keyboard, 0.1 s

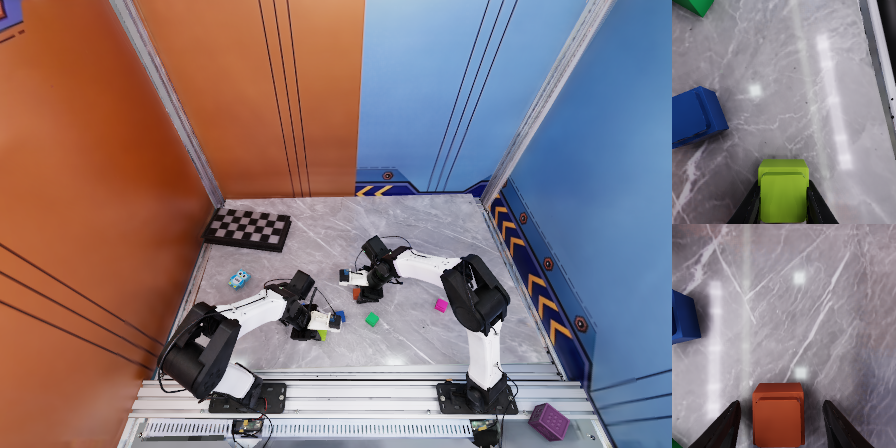R 70 883 428, -45 89 -2, 0 2 100, 61. L -62 880 293, 45 89 -10, -18 -2 -98, 31. Camera 900, -1 77 64, 100 1 0

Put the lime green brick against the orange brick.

R> d6 r4 L> r5 x12
